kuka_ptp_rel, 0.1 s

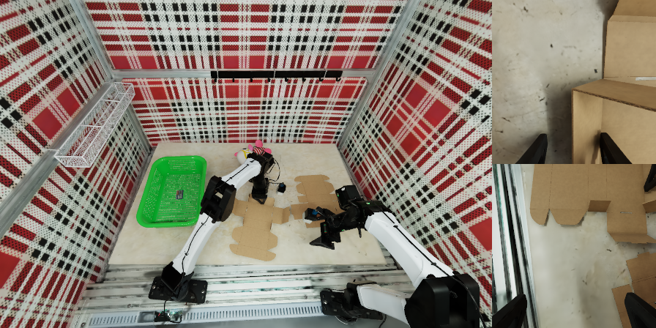R joints 11 71 51 -60 -33 -72, 206 -172 129, 5 57 -82, 100 -9 -1, 86. L joints -31 148 133 -74 16 66, 404 9 17, -13 -23 -97, -99 13 10, 47. Camera -119 70 855, 66 3 -75, 7 -100 2

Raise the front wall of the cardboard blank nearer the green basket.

R: GRIP(86.5)
L: PTP_REL {A1 -0.03, A2 -0.54, A3 -0.80, A4 0.37, A5 0.07, A6 0.00}
L: GRIP(1.6)
